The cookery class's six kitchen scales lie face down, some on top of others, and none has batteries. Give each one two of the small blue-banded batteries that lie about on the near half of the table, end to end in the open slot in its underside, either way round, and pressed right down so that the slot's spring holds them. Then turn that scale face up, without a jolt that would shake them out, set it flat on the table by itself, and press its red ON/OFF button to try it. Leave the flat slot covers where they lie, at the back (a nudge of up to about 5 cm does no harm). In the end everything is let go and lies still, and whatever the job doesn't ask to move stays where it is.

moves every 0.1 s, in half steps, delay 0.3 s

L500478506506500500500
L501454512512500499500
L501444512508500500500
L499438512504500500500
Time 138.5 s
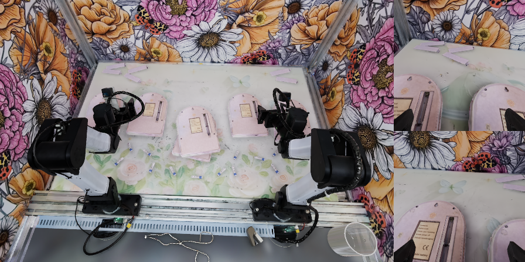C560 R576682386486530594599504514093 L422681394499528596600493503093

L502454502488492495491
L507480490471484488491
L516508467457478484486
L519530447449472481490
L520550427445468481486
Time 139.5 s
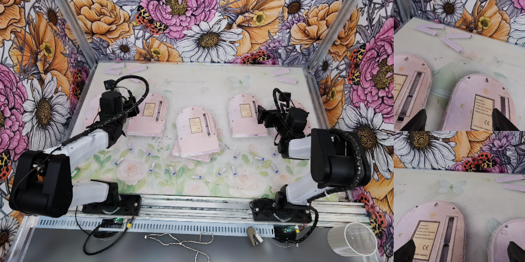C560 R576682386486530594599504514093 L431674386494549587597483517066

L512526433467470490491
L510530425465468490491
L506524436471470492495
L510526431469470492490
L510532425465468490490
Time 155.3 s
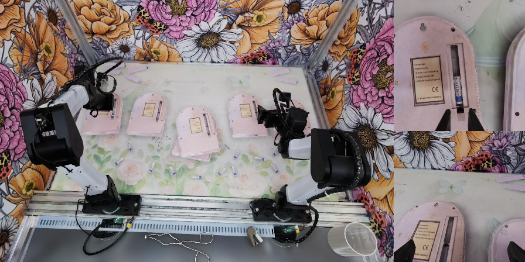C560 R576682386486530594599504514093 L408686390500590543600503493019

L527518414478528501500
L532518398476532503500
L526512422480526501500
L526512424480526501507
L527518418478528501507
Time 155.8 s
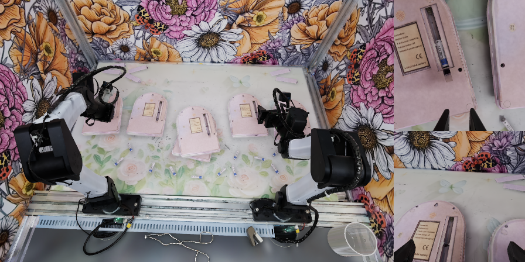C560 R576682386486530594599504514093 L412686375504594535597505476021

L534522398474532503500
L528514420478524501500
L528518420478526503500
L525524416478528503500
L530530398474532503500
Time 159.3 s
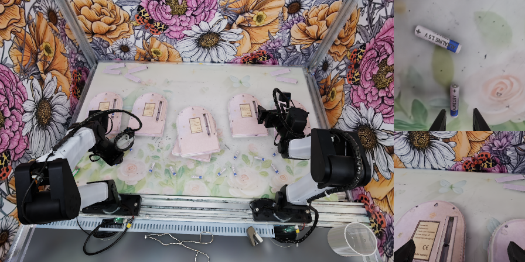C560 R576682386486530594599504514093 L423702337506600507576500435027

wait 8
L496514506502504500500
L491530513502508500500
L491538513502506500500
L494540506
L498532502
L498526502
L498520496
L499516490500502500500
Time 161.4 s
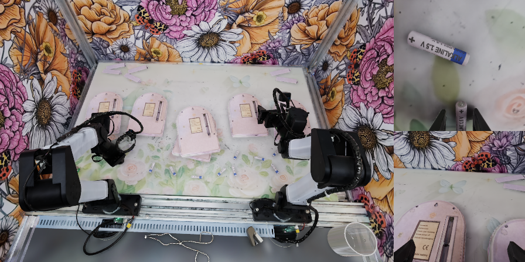C560 R576682386486530594599504514093 L422709339506600507573500432027

L500510492
L498508494498500498473
L498508494498500498473
L500506492496500500490
L500504492496500500492
L500484496498500500492
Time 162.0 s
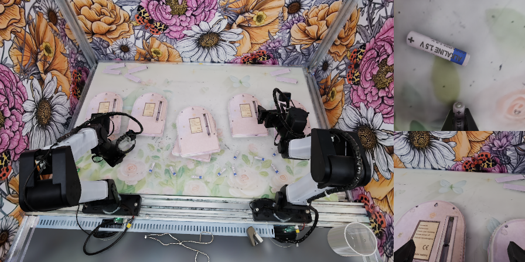C560 R576682386486530594599504514093 L422709339507599508573500432010

L500464498500500500491
L500444498
L498426504
L495416522506486498491
L494416532510474495491
L489430553510468493491
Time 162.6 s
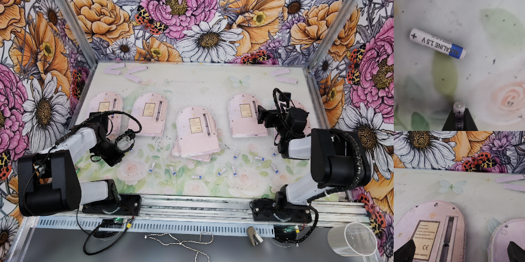C560 R576682386486530594599504514093 L422704339507599509573501432009

L490444567512466493491
L488454579512466491491
L493468560508474492492
L492470571512474491491
L491472581516472493492
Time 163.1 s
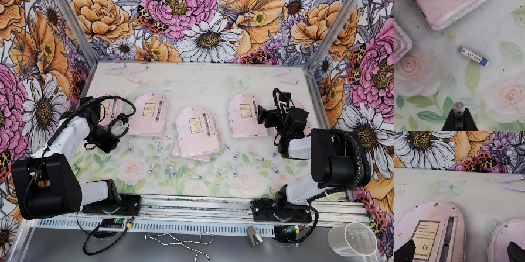C560 R576682386486530594599504514093 L419693348506599515581504442009

L485470597518470493492
L489472581518476493492
L487474585520474493492
L487474589520472493491
L486474605520470493491
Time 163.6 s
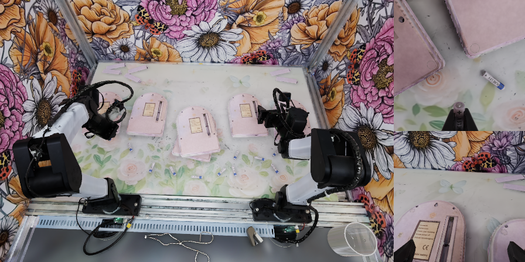C560 R576682386486530594599504514093 L417690360506598519589503454009

L489474587518476495491
L487476589520474495492
L487478591520472493492
L482478607522470493492
L487478587520476495492
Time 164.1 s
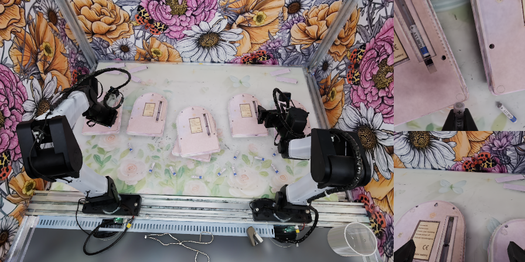C560 R576682386486530594599504514093 L414689374505596526595504468009

L487478589520476495492
L485478593520472495492
L480480611522470495492
L485482589518476497492
L483482585518476499491
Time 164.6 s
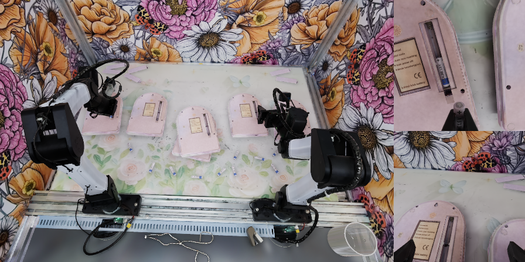C560 R576682386486530594599504514093 L411689387504595532598502481009

L485484581518476499491
L483484587518474499491
L482486579518476499491
L486484569516480499491
L491490553514486499491
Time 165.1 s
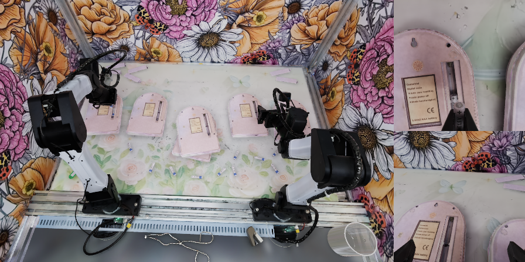C560 R576682386486530594599504514093 L408690401502592538600500495009

L494496540512490501491
L496500530510494501491
L495502526510496501491
L497508522508496502491
L497512518506496502491
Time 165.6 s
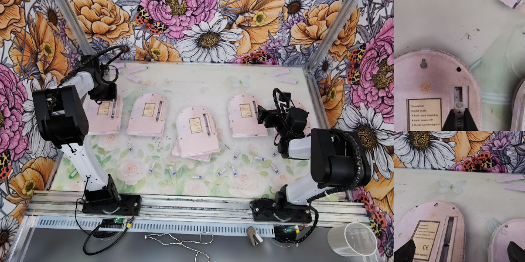C560 R576682386486530594599504514093 L406691408500591542600499503009

L499516516504496502491
L497510514506496502491
L499504514506496502491
L497498514506496502491
L499494516506496502491
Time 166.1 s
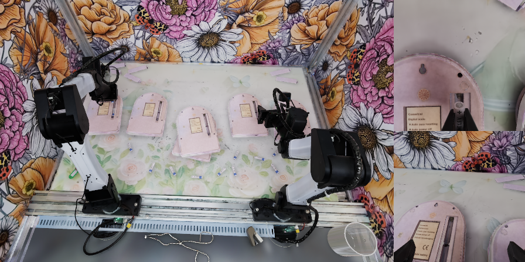C560 R576682386486530594599504514093 L406694409499590543600499503009

L497494514506496502491
L499494514
L499496512
L500498508
L500498506
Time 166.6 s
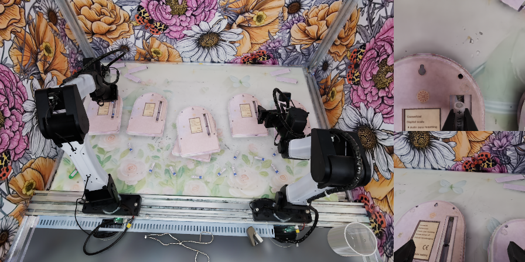C560 R576682386486530594599504514093 L406694409499590544600499504009

L502498504
hold
hold
hold
hold
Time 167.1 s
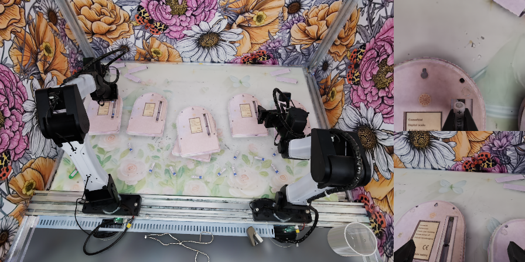C560 R576682386486530594599504514093 L406694410498589545600500506009

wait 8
L502512498498502500491
L502522496
L504528492
L503530490
L503526488
L503522486
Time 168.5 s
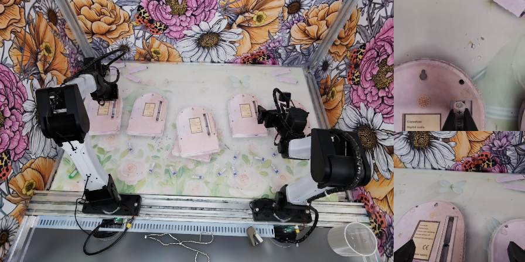C560 R576682386486530594599504514093 L406695411498589545600500505009

L503520486
L503518482
L503514480
L501506480
L501500480
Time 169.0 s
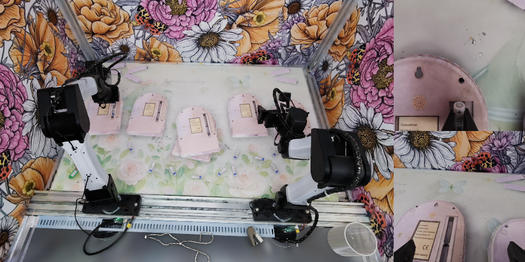C560 R576682386486530594599504514093 L406698410498589545600500505009

L501498482
L501498480
L501498480
L501498480
L501498480
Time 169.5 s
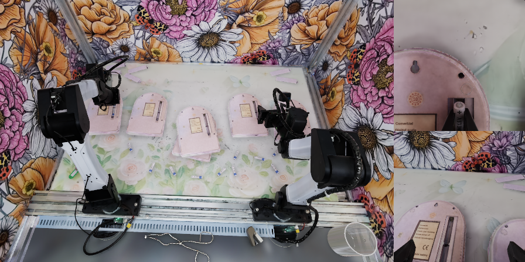C560 R576682386486530594599504514093 L406700408498589546600500505009

L501498480
L503498482
L501498488
L502498494
hold
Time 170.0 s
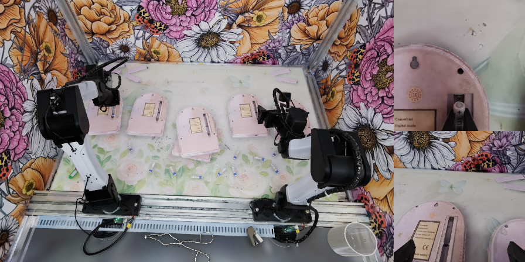C560 R576682386486530594599504514093 L407700407498589546600500505009

hold
L500498498500502500514
L500496498500502500507
L500480500492500498505
L500462506486500499500
L499448514474500499500
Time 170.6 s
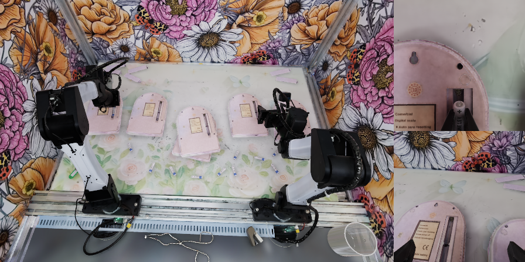C560 R576682386486530594599504514093 L407700406498589545600500504014

L497450518462500498500
L498484506448500497500
L503520486436500498500
L508550467432500496500
L508556465438500497500
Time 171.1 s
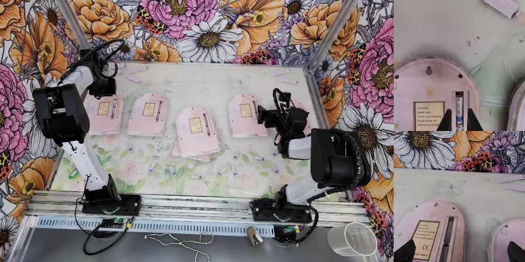C560 R576682386486530594599504514093 L406687411499592539600500504016

L506550466450500499500
L504544468464498500500
L503540474476498499500
L501538484486498501500
L500542496490498501500
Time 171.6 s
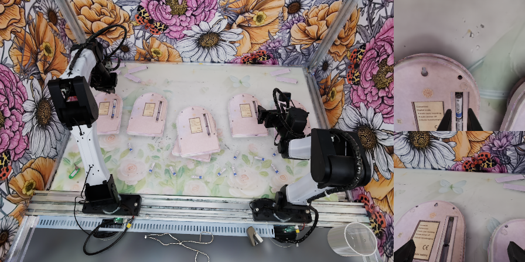C560 R576682386486530594599504514093 L406690412501600509600499504016

L500542498492498500500
L500538500492498500500
L500538500494498502500
L500536502494498502500
L500534502494498502500
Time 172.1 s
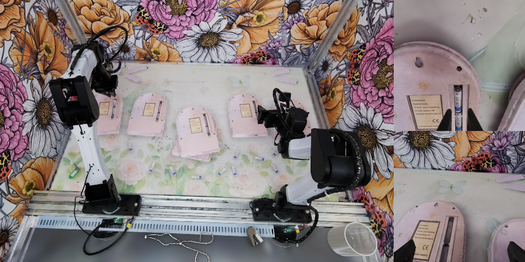C560 R576682386486530594599504514093 L406691409501600505600499504016

L500530506
L498526506
L498516504
L498504504
L498494506
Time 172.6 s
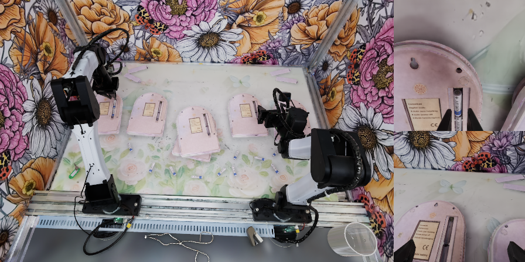C560 R576682386486530594599504514093 L407695409501600503600499504016

L500494504
L500494502
L500496502
L500496502
L500496502
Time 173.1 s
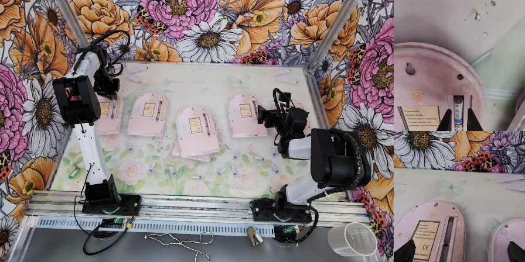C560 R576682386486530594599504514093 L406697409500600502600500504016

hold
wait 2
L500502496500502498490
L500508492500502498490
L500514492
L500520492
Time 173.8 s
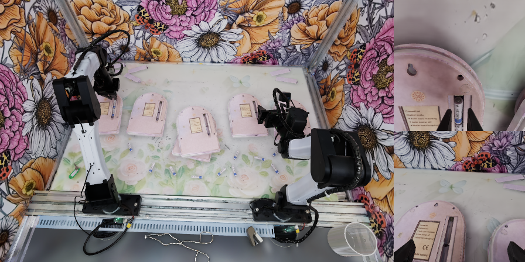C560 R576682386486530594599504514093 L406696410500600503600500505013

L501528488496502498500
L501538482492502498500
L501534482490502497500
L503540476488502497500
L502546468484502497500
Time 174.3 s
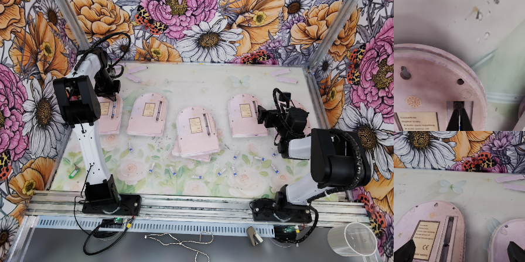C560 R576682386486530594599504514093 L406699409500600502600500505003

L504552464480502495500
L504554462480502495500
L504552464480502495500
L504556460478502495500
L504560456476502495500
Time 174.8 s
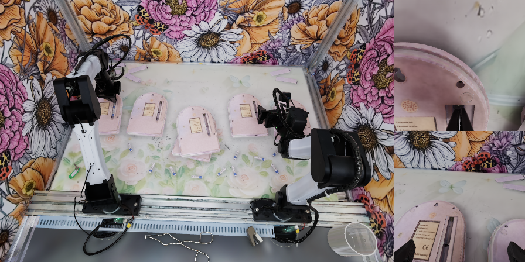C560 R576682386486530594599504514093 L406701409500600501600500505003

L505564452474502495500
L505568448472502496500
L505570446470502496500
L505570446470502494500
L505570446470502494500
L505570446470502496500
L505570446470502496500
L505570446470502496500
L505570446470502496500
L505570446470502496500
L505570446470502494500
L504548460478502495500
L503524474488502497500
L501504488496502498500
L498482500502504500500
L498462500
L498442500
L498430496
L499430488
L501448478502490492509
L500466472507478484509
L500474462513466477512
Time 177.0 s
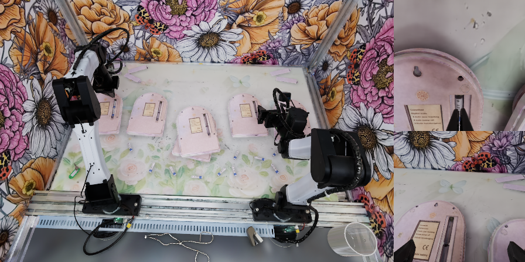C560 R576682386486530594599504514093 L406693411500600505600500504003

L498466468523460475508
L490458469529454474512
L490456470533454476508
L492462466535454474512
L492468466535456474508
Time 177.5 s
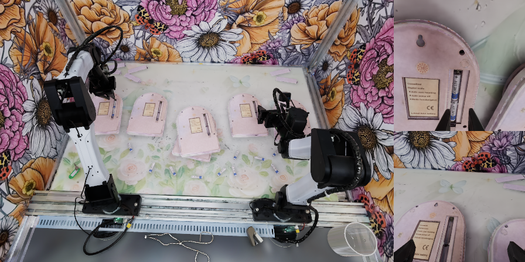C560 R576682386486530594599504514093 L406689404506600507598492518020

L492472466535456474512
L490472470535456474508
L492474470535456476512
L490476469535456476508
L490478467535458476512
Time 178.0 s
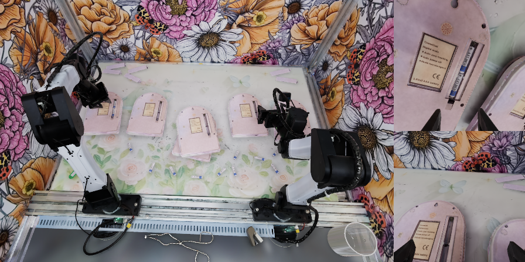C560 R576682386486530594599504514093 L404686392515596524587476543039

L488480467535458474508
L488482467535458476512
L490484467535458476508
L490488467535458476512
L490488469537458476508
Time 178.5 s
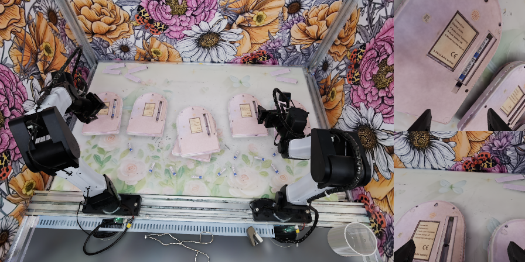C560 R576682386486530594599504514093 L402685381518589542568458560058

L488494469537460476512
L488496469535460478508
L488504473535460478512
L489508477535460478508
L489512487537460478510
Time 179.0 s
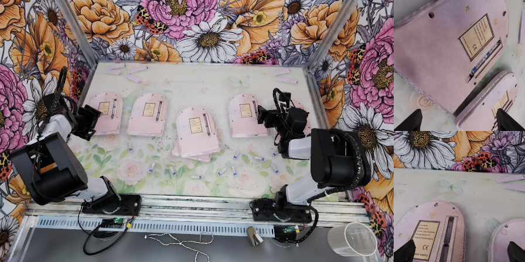C560 R576682386486530594599504514093 L400687369514579559542441569077

L488512497537460480506
L488502509537460482500
L487492517539458484500
L485482527535470490500
L484482531532480498500
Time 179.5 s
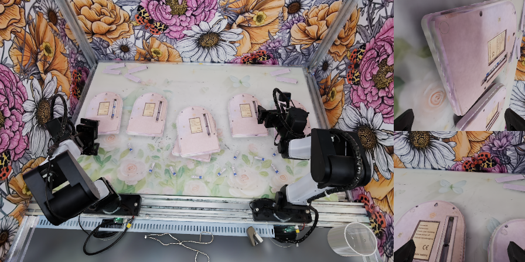C560 R576682386486530594599504514093 L400695362507569572513428568092

L484482533526490503500
L489490527522496505500
L491492523520498505500
L495494522520500507500
L497492520518500507500
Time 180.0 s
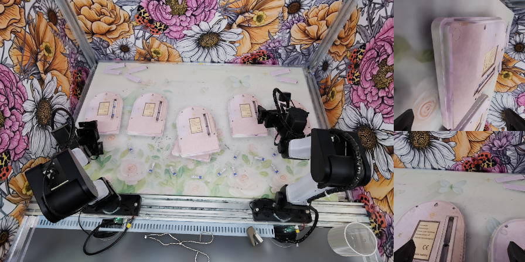C560 R576682386486530594599504514093 L399696365500559581496419559092

L497488514516500507500
L497484510514500507500
L496486506512500505500
L500492502508500504500
L502494498506500504500
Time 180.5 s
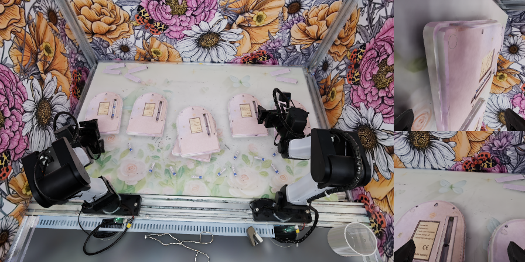C560 R576682386486530594599504514093 L398697368499554584496416554092

L502496498504500504500
L502494498
L500492502
L500492502
L500496500
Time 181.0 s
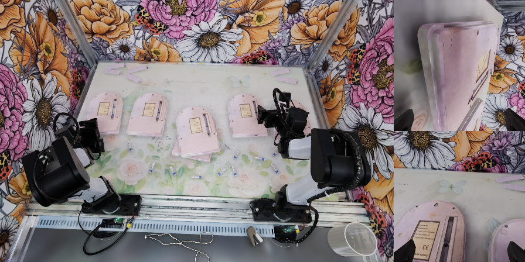C560 R576682386486530594599504514093 L398697368498552585496415552092

hold
hold
hold
hold
L498500504500502500500
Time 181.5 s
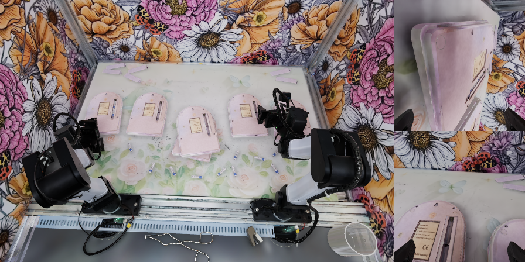C560 R576682386486530594599504514093 L398696368498551586498414551092

L499500510502502502500
L497500514504500502500
L497500518508500502500
L497498520510500501500
L497498522512500501500
L497498522512500501500
L497498522512500499500
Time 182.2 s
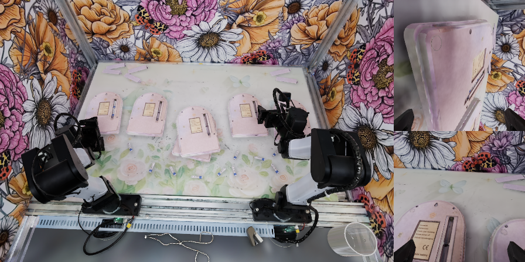C560 R576682386486530594599504514093 L398696370498549587499413549092

L495496522512498499500
L497496522514498499500
L497498522512498499500
L497498520512500499500
L497496518512498499500
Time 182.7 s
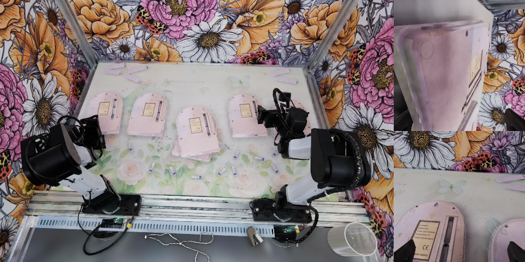C560 R576682386486530594599504514093 L398697373498545590499410545092

L497496516510498499500
L499496512508500500500
L496496508
L498498506
L498502504
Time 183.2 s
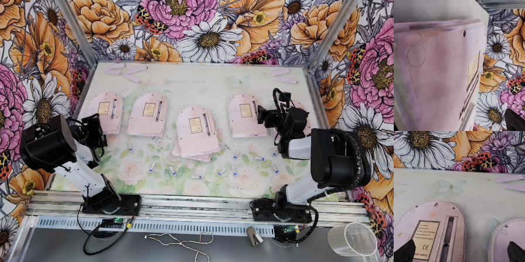C560 R576682386486530594599504514093 L398698376498540592499408540092

L498500504500498498460
L498500502500498498460
L498494502502500500460
L500492500502500500460
L500484498502500502460
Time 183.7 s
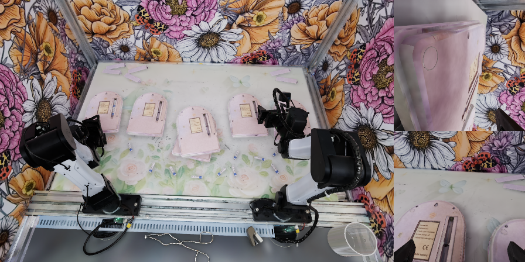C560 R576682386486530594599504514093 L398698376498539592498408539063

L500478498502500500473
L502480496494500496476
L504486494488500493478
L504476496481500491480
L504456506486500493480
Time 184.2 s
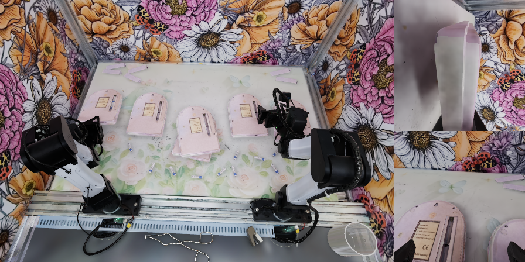C560 R576682386486530594599504514093 L397692378497532595502405532021

L503432514488500495480
L501414520492500496490
L497394522
L495378522
L489398521514504503490
